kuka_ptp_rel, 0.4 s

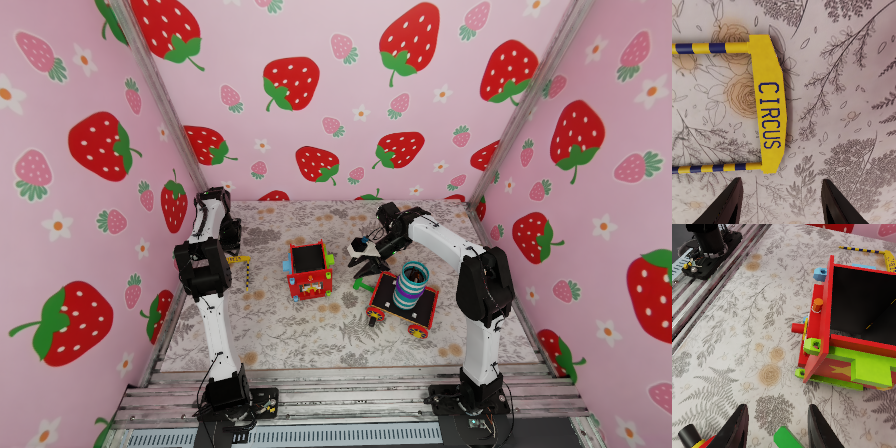R joints 26 116 98 -66 -54 -83, 308 -10 166, -28 76 -58, 94 35 1, 41. L joints 11 138 130 -77 0 -86, 469 405 69, 5 1 -100, 99 14 5, 52. Camera -132 66 863, 67 -2 -74, -2 -100 1

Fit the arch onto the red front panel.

R: GRIP(40.9)
L: PTP_REL {A1 0.01, A2 0.04, A3 0.00, A4 0.05, A5 0.06, A6 0.06}
L: GRIP(52.5)
